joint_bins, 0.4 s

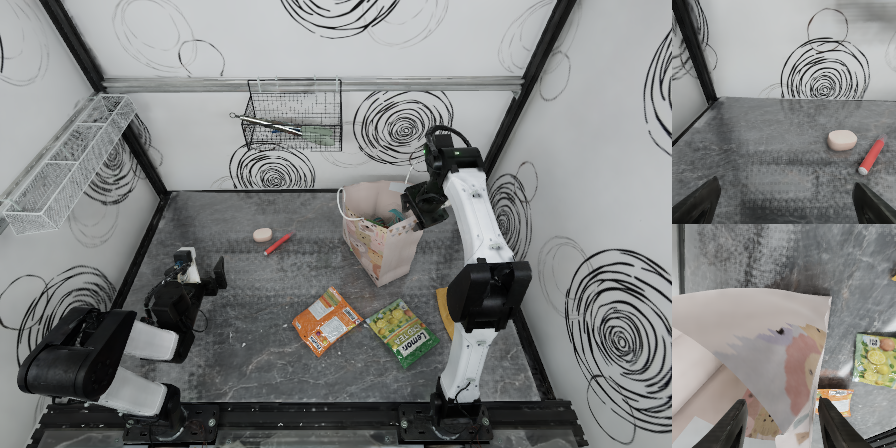R joints 2 112 121 -85 -10 67, 411 -255 244, 24 19 -95, -86 -41 -30, 50. L joints -6 87 9 70 -7 0, 357 292 134, 99 2 -14, 2 -100 0, 93. Camera -128 -61 879, 64 0 -77, -1 -100 0

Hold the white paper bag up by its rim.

127 123 111 136 129 126 54 128 128 128 128 128 128 255
